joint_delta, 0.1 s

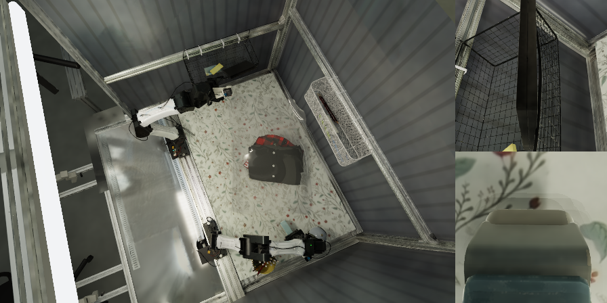R joints -24 123 98 -65 -9 55, 389 -444 47, 6 15 -99, -98 -18 -9, 32. L joints -3 57 67 -29 -28 45, 326 368 363, 86 42 -30, 3 -63 -78, 63. Camera 103 -252 1375, 11 27 -96, 93 -37 0

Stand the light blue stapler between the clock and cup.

R501519497474506511468 L505506507503494510501
